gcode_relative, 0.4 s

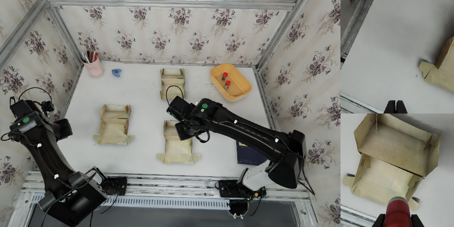R 191 -51 162, 22 9 -97, 37 -93 0, 25. L 175 440 177, 37 17 -92, 42 -91 0, 0. Camera -118 15 832, 51 0 -86, 2 -100 1

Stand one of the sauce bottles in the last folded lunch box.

T1 G91 G1 X-8.0 Y16.2 Z-46.8 A-0.5 B-0.2 C0.1 S20.3
